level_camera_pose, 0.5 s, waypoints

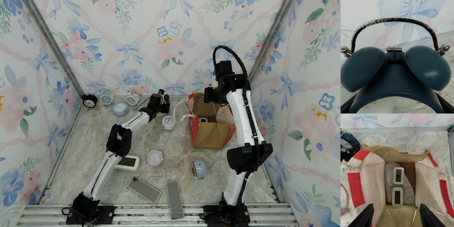R 213 575 555, -1 86 51, 100 2 -1, 65. L -45 850 776, 29 51 81, 94 0 -34, 88. Camera 877, 1 78 63, 100 -1 0
R553644389499586551600502499065 L489713444529551581594500466088

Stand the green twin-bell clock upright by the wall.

R553644389498586551600503500064 L489714446529546584595499467072
